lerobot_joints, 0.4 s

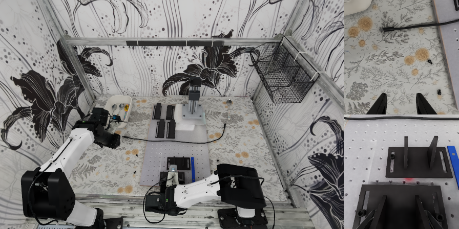R joints 83 104 55 -38 49 88, 163 -19 54, 77 -4 -64, -10 -99 -5, 52. L joints -8 88 70 -54 6 14, 334 249 146, 32 -12 -94, -38 -93 -1, 38. Camera -128 -11 869, 65 -3 -76, -7 -100 -2
{"right_j1.pos": 83.1, "right_j2.pos": 103.9, "right_j3.pos": 55.3, "right_j4.pos": -37.6, "right_j5.pos": 49.4, "right_j6.pos": 88.3, "right_grip.pos": 57, "left_j1.pos": -7.5, "left_j2.pos": 87.8, "left_j3.pos": 70.5, "left_j4.pos": -53.8, "left_j5.pos": 5.6, "left_j6.pos": 14.1, "left_grip.pos": 42}

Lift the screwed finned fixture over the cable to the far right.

{"right_j1.pos": 83.0, "right_j2.pos": 101.1, "right_j3.pos": 57.6, "right_j4.pos": -42.5, "right_j5.pos": 49.3, "right_j6.pos": 88.3, "right_grip.pos": 51, "left_j1.pos": -7.5, "left_j2.pos": 87.8, "left_j3.pos": 70.5, "left_j4.pos": -53.8, "left_j5.pos": 5.6, "left_j6.pos": 14.1, "left_grip.pos": 42}
